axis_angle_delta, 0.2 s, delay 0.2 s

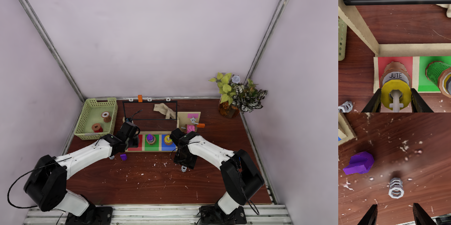R 218 -140 70, -1 1 -100, -37 -93 -1, 49. L 347 142 115, 61 -1 -79, -1 -100 0, 39. Camera -112 -68 900, 63 0 -77, -1 -100 -1

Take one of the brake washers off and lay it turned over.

right gripper: 5.0
left position: -0.3 -0.1 1.0; rotation: -0.22 -0.85 0.48 0.5; gripper: 0.0
